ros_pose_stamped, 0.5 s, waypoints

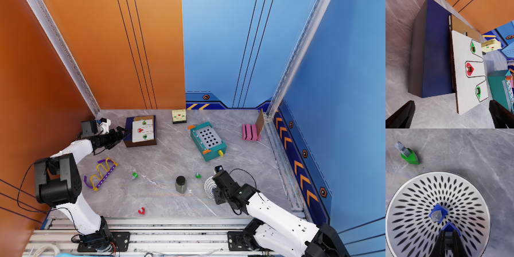R 191 -187 58, 46 13 -88, 28 -96 1, 9. L 462 310 121, 66 -46 -59, 7 -74 66, 92. Camera -134 -58 879, 65 0 -76, 0 -100 0
right_pose: {position: {x: 0.1908, y: -0.1875, z: 0.0578}, orientation: {x: -0.959, y: -0.139, z: -0.245, w: 0.032}}
right_gripper: {position: 0.0095}
left_pose: {position: {x: 0.4616, y: 0.3097, z: 0.1210}, orientation: {x: 0.878, y: 0.157, z: 0.317, w: 0.321}}
left_gripper: {position: 0.0919}

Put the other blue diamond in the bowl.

right_pose: {position: {x: 0.1957, y: -0.1843, z: 0.0619}, orientation: {x: -0.956, y: -0.134, z: -0.260, w: 0.037}}
right_gripper: {position: 0.0000}
left_pose: {position: {x: 0.4616, y: 0.3095, z: 0.1210}, orientation: {x: 0.878, y: 0.156, z: 0.318, w: 0.321}}
left_gripper: {position: 0.0922}
